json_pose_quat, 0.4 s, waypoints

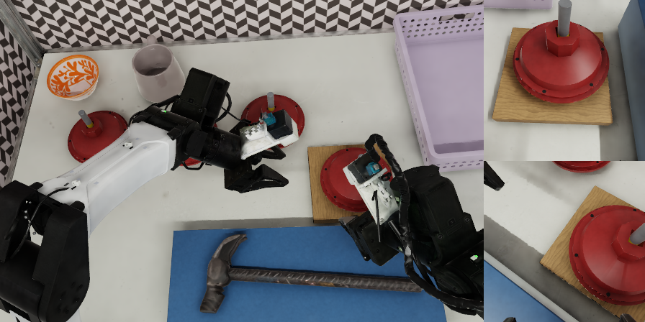R 283 -107 136, 55 43 -72, 62 -78 1, 60. L 366 23 117, 3 -77 -64, -99 -11 8, 50. Camera -3 -6 847, 46 11 -88, 6 -99 -10
{"right": {"position": [0.283, -0.107, 0.136], "rotation": [0.119, -0.874, -0.306, -0.357], "gripper": 0.060}, "left": {"position": [0.366, 0.023, 0.117], "rotation": [0.310, 0.685, -0.593, 0.290], "gripper": 0.050}}

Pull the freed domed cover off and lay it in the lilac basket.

{"right": {"position": [0.307, -0.128, 0.145], "rotation": [0.106, -0.880, -0.238, -0.397]}, "left": {"position": [0.374, 0.015, 0.147], "rotation": [0.311, 0.659, -0.597, 0.336]}}
